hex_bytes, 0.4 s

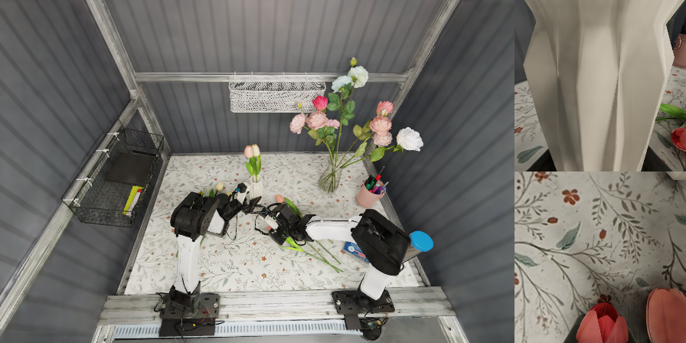R 68 867 378, -39 86 32, 62 -1 79, 22. L -13 807 534, 75 10 65, 66 -2 -75, 61. Camera 887, 0 77 64, 100 0 0

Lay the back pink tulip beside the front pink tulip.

8088058027E680A8119AB800800800800800800669
